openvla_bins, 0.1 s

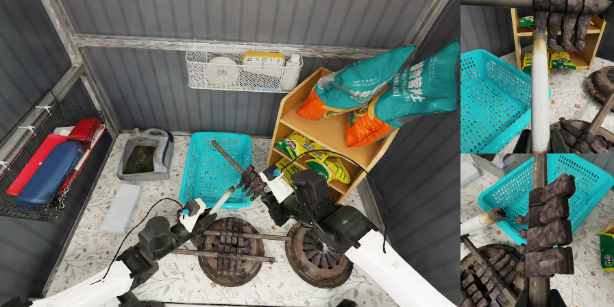R 105 128 675, -50 -6 87, 77 -50 41, 16. L -59 185 720, 74 -37 56, 65 60 -47, 14. Camera 871, 2 -62 -78

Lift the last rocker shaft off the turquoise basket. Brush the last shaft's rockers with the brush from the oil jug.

128 128 128 128 128 128 0 129 127 128 128 128 128 0
